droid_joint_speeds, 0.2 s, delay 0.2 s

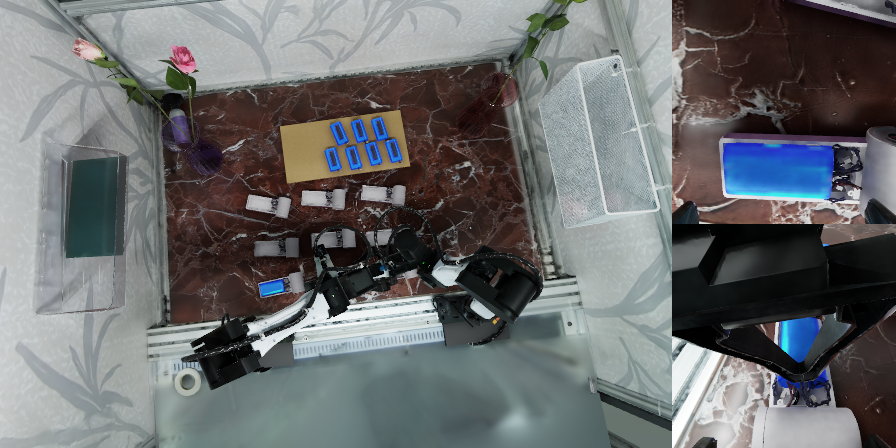R joints 45 102 18 46 -50 -30, 124 0 42, -18 90 -39, 98 20 -1, 74. L joints -69 86 50 -52 -10 -81, 112 88 58, 16 4 -99, 20 -98 0, 85. Camera 108 72 1103, 16 -2 -99, -11 -99 0

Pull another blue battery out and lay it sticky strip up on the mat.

[0.04, 0.12, 0.01, 0.14, 0.04, 0.05, 0.21, 0.00, 0.07, -0.05, 0.10, -0.01, -0.01, 0.09]
